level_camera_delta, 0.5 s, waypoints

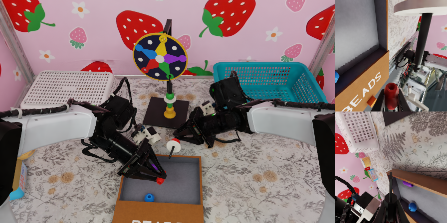R 32 592 470, -79 59 17, 53 79 -30, 14. L -23 586 336, 79 52 -34, 55 -84 0, 17. Camera 714, 0 73 69, 100 0 0

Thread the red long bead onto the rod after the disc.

R500500503501501500486 L508485520500496493493
